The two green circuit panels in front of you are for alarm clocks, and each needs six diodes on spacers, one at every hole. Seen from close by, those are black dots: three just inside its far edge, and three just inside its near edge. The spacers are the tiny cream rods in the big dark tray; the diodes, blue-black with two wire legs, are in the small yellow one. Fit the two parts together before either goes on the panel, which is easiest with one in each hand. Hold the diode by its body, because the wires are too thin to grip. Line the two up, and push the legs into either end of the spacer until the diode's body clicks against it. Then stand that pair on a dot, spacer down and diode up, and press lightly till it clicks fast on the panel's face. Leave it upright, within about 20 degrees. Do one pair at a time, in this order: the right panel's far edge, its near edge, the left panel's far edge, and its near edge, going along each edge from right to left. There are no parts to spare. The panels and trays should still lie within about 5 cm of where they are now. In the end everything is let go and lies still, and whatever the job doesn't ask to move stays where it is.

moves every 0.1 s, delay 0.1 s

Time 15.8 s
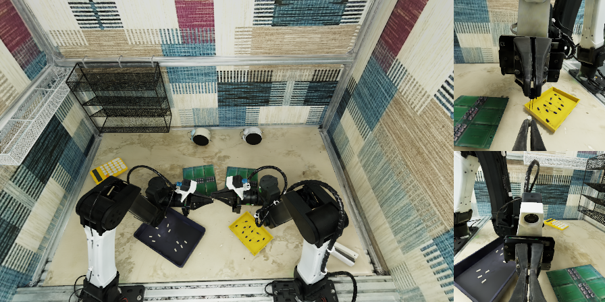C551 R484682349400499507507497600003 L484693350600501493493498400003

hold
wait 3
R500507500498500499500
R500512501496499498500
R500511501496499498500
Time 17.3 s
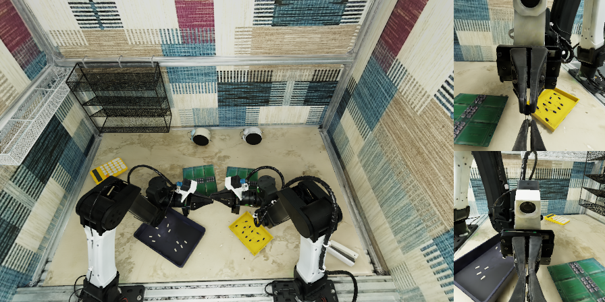C551 R483686350400501507507500600003 L484693350600502493493496400003

R501512498496499498500 L500498500
R502512497495499498500 L500498499
R502512497495499497500 L500498499
R502512497495499497500 L500498499
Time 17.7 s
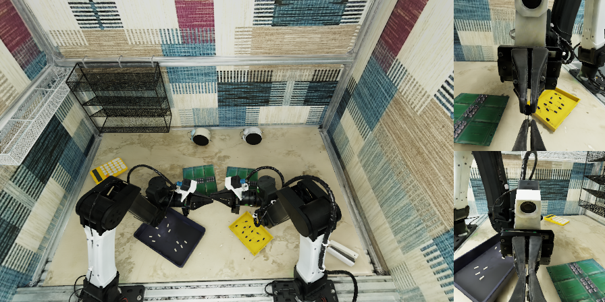C551 R483686351400501507507500600003 L484693350600501494494496400003

R502512497495499497500 L500498499
R501512497494500497500 L500498499
R501511497494500497500 L500499498
R501510497496500498500 L500501498
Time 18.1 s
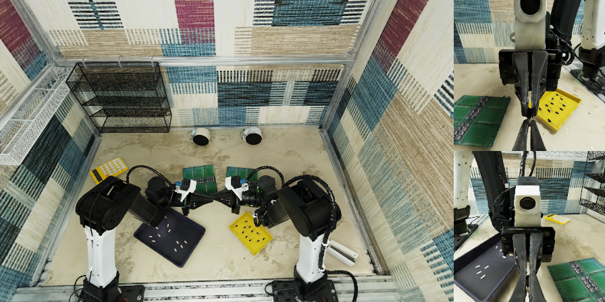C551 R483687350400502507507501600003 L484692350600501494494499400003

R501507497 L501503498
R501507497497500499500 L501503498
R501509498497500498500 L501502498
R501510498496500498500 L500502498
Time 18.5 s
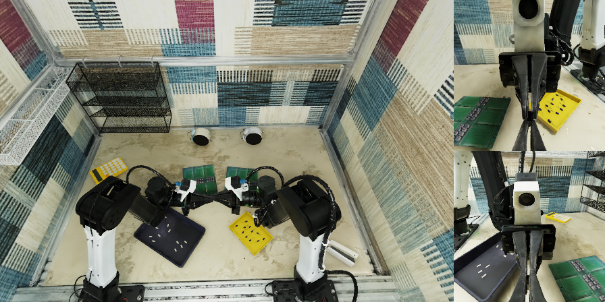C551 R483688350400502507507502600003 L484692350600501494494499400003

R501510499496500498500
R501509499497500498500
R501508499497500499500
R501508499497500499500
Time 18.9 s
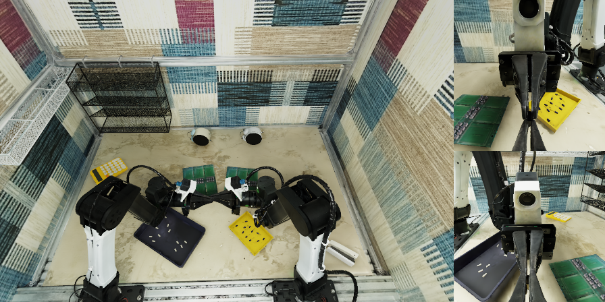C551 R483688350400502506506503600003 L484693350600501494494497400003

R501508499497500499500
R501507499497500499500
R501506499497501498500
R501507499497501498500
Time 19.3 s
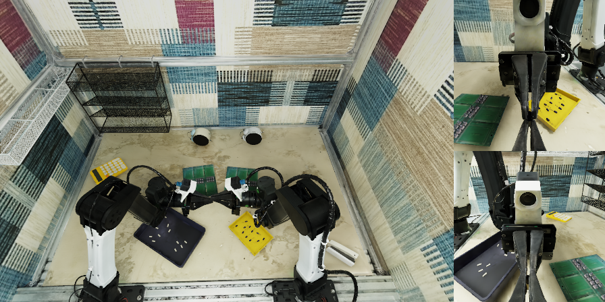C551 R483688350400502506506503600003 L484693350600501494494497400003

R500501500499500499540
R500496500501500500540
R502490500503500502535
R504482500507500504513 L497504505497498501500
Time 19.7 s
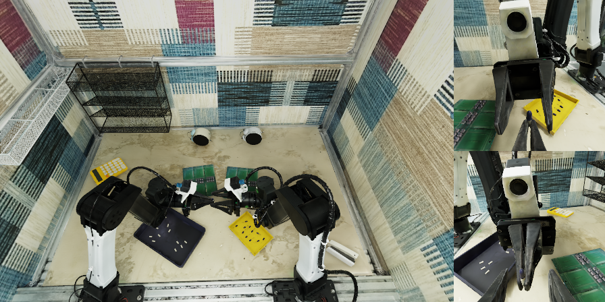C551 R483691350400505506506508600048 L485692348600500491491501400003

R503479500507503496507 L498505505496498502500
R502476499507505489500 L499505504496498502500
R501473499507507483500 L499505504496499502500
R500478500505508479500 L499503504497499501500
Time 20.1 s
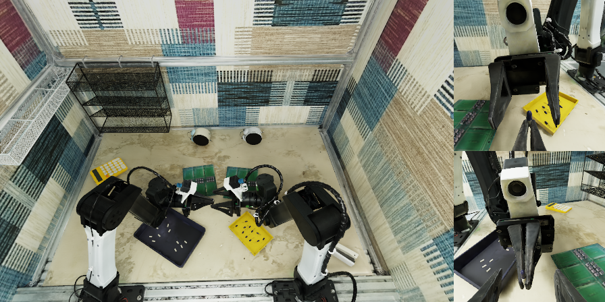C551 R484686349401513510511505599055 L485692348600500491491499400003

R500489502501509475500 L499502503
R501496502498510473500 L499501503
R501498500498511473500 L499501502
R501498500499511474500
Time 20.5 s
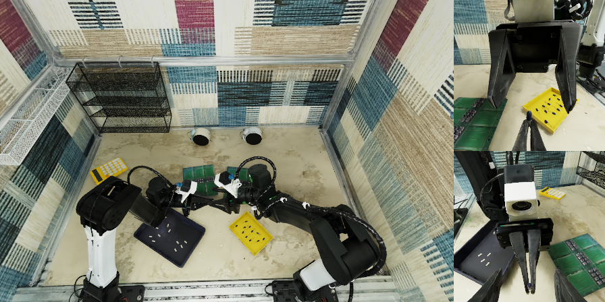C551 R482685348409538516520505598055 L485692349600501492492498400003

R500497500501511474500
R501495503502511475500
R502494507503509483495
R505494511504507491495
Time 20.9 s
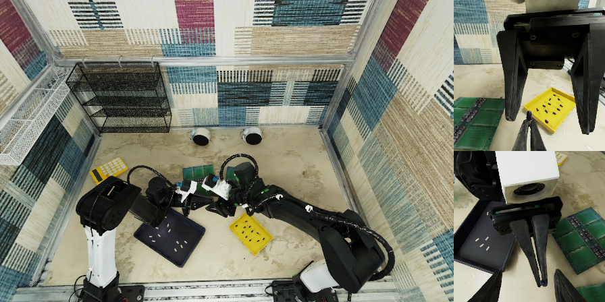C551 R481688346425563520528503596053 L485692349600501492492498400003

R505496512504505496492
R501494513504503500492
R498491514505502502492
R497488515505501504492
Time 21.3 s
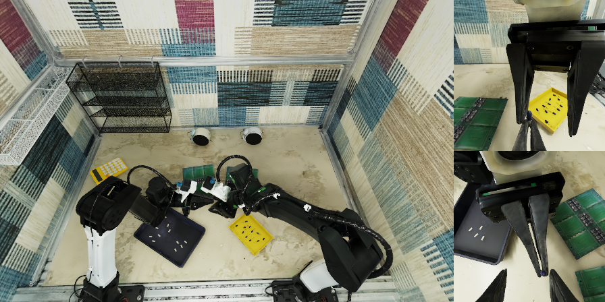C551 R484693345431570520531504595043 L485692349600501492492498400003

R496485515506501504494
R495482514506501505500
R493479513507500506500
R493478514508500507500
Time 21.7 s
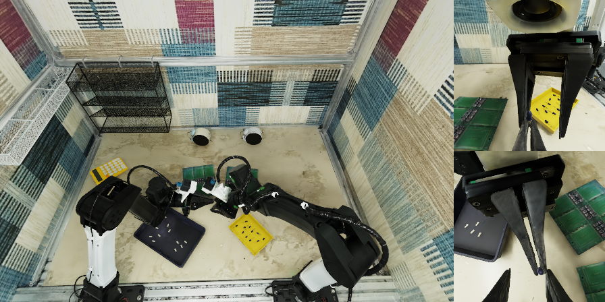C551 R485695346433572519533505594037 L485692349600501492492498400003

R492477514508500507500
R492477514508500507500
R492478513508500507500
R493481510507500506500
R495487505505499504500
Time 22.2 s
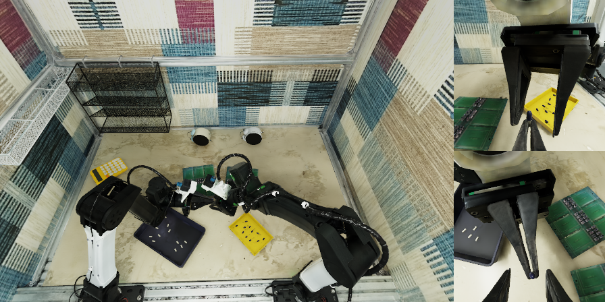C551 R484692349431568523533502594037 L485693349600501492492498400003

R497490502503499503500
R498493500
R499494499
R500496498
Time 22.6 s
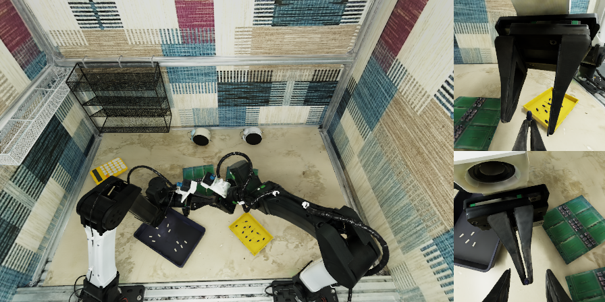C551 R483690350429566525533500594037 L485693349600500492492498400003

R500499498
hold
R501502499
R501502499
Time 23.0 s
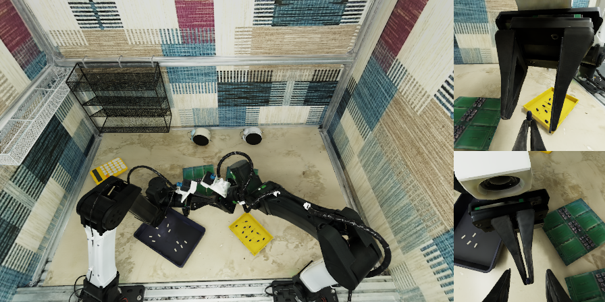C551 R483689350429566524532500595037 L485693349600500492492498400003

R501502499
R501502499
R501502499
R501502499
R501502499
R501502499
R501502499
R501502499
R501502499
R501502499499500499495
R501502499499500499495
R501502499499500499492
R500501500499500499492
R500501500500500500492
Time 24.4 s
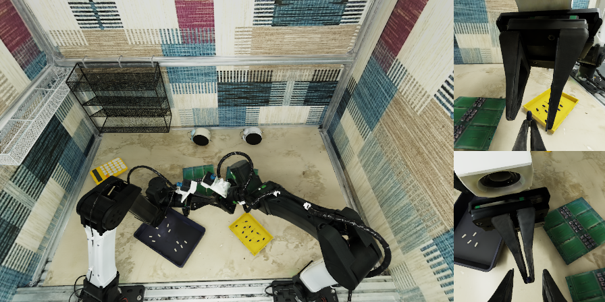C551 R483690349429566524532501595028 L485693349600500492492498400003

R499500501500500500492
R499500501500500500492
R499499501500500500492
R499499501500500500492
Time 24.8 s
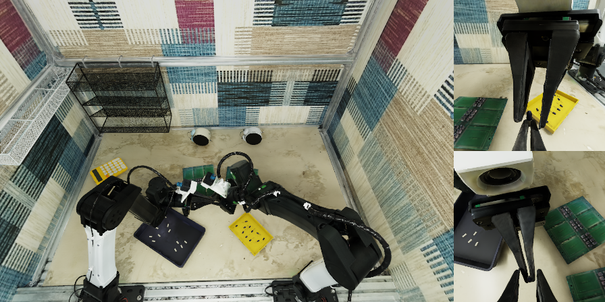C551 R483690349429566524532501595015 L485693349600500492492498400003

R499499501500500500494
R499500501500500500495
R499500501500500500495
R499500501500500500495
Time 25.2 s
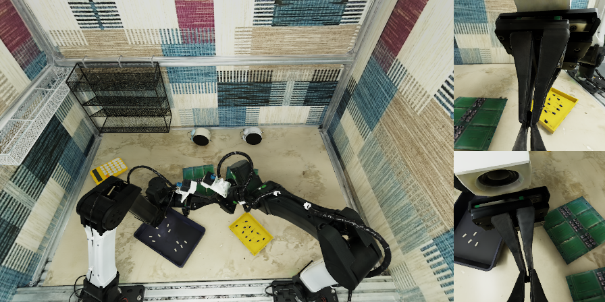C551 R483690349429566524532501595005 L485693349600500491491498400003

hold
hold
hold
R499501500500500500506 L500501500500500500528
L501502500500500500528
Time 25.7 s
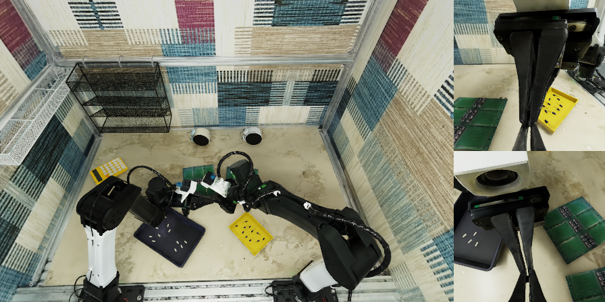C551 R483689349429566524532501595004 L485692349600500491491498400013

R502498500501502500500 L499502500500500500516
R505496500501504500500 L497502500
R510495504501510500500 L489499500
R514493507501516501500 L481497501
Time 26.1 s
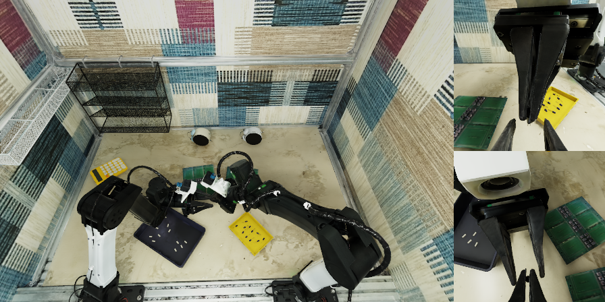C551 R483689350429567524533501594004 L484693349600501492492498400030

R522496518502518501500 L481498498498497504500
R528501528501519501500 L485499492495495508500
R531506535501518501500 L490497488494495511500
R532510538501518500500 L489497490494493513500
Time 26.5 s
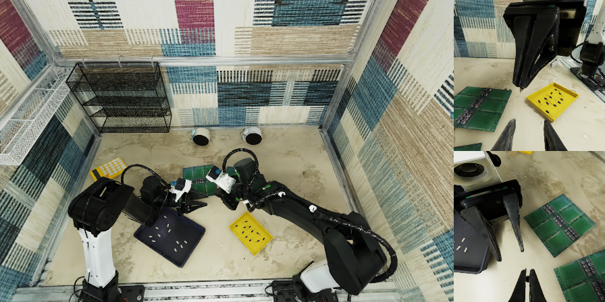C551 R488687355433565535546500589004 L479693350600504496497494400030

R529514536500516500500 L488505490491491515500
R528516535500515500500 L486512489489491515500
R528514537500515500500 L484515489488490516500
R527511538501515501500 L483515489488490516500
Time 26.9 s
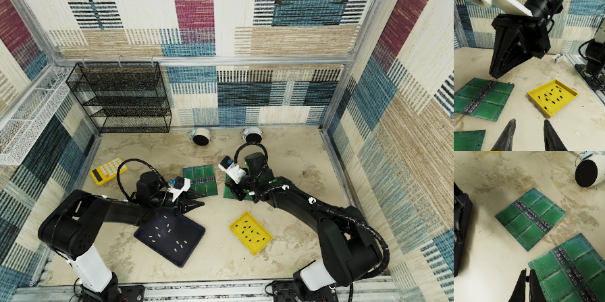C551 R499691368440565546561500580004 L476690349598517505507489401030

R526508539502515501500 L482513488488490516500
R525504541503515501500 L481511487489490516495
R526502543504516501500 L481513487488490516495
R526502542504516501500 L481513487488490516492
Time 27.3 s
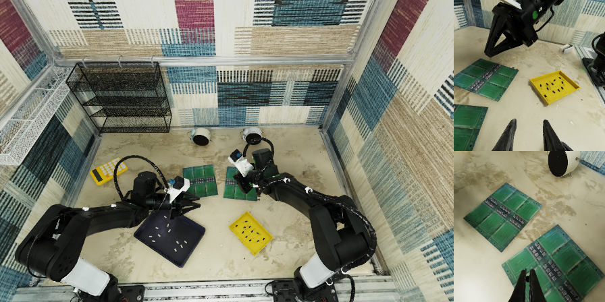C551 R506695377446566552570500572004 L472691347595530512517483403027

R527504541504516501500 L481513487488490516493
R527504541503516501500 L481511487489490516495
R527504541503516501500 L483508488491490515500
R528505541503516501500 L484506489492491515500
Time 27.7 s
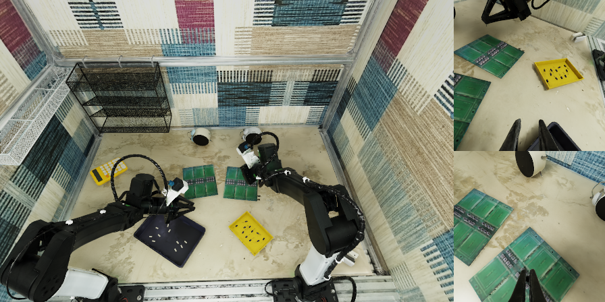C551 R514698391454565561580499560004 L466694344586547519533476408019

R529508539503516501500 L485505490492491515500
R528509535503515501500 L486503491492492514500
R522506526503512501500 L489502492494493510500
R518507520503511501500 L489502492493493510500
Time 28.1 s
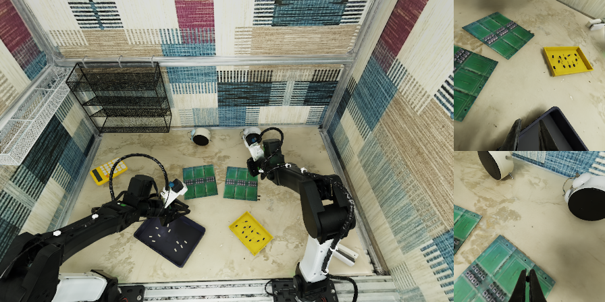C551 R522702401462565566587499550004 L462696343577559522543476413019

R515507516503510501500 L489502491493493510500
R515509514503510501500 L490501492494493510500
R516509512503509501500 L491499493495494508500
R514507510503508500500 L493498494496495506500
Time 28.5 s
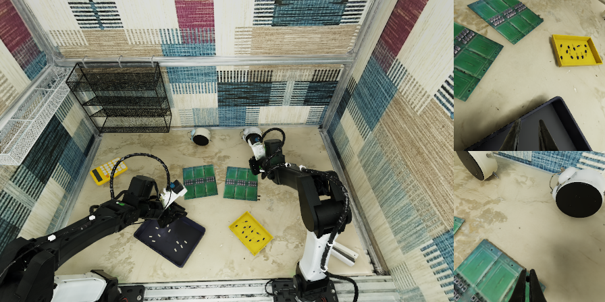C551 R525704404466563570590499545004 L459698341570568523551475418019

R511508506501506500500 L493498494496495506500
R508511502499505500500 L493497494497495507500
R507513500498504500500 L492497494497494507500
R507513500498504500500 L492497494496494507500
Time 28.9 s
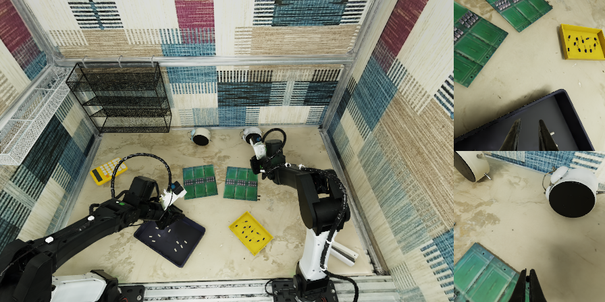C551 R526705405467563571590499543004 L457700340564573522556475421019

R507513500498504499500 L492498494496494507500
R507510500499504499500 L494496495497495505500
R507507501500504500500 L497495496499497503500
R506505501500503500500 L498494497
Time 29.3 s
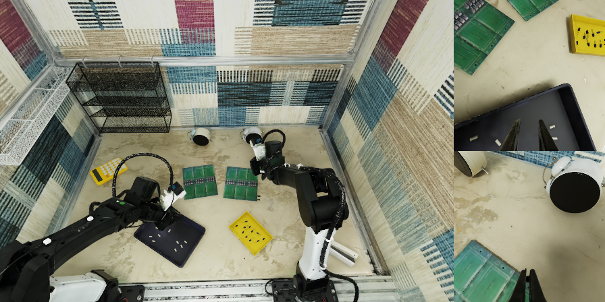C551 R526708405468564570591499542004 L455701339558579522562476425019

R506505500500503500500 L500492498
R506506500500503500500 L501491498
R506506500500503500500 L501491498
R505506499499503500500 L501492499
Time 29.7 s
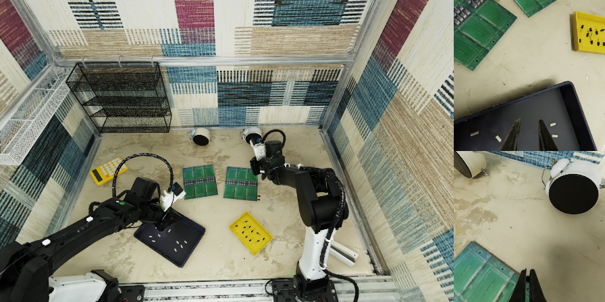C551 R526707406468563571591499542004 L454700338556579523563477426019

R504506498 L501496499
R502505497
R501503498
R501502499
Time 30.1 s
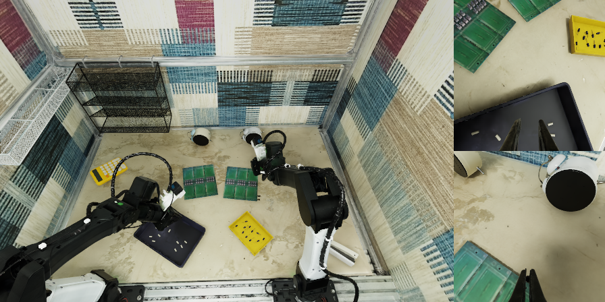C551 R527709405469564570592500540004 L455699338557579524563477426019

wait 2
R500499496
R500499493
R500498492
R499496494
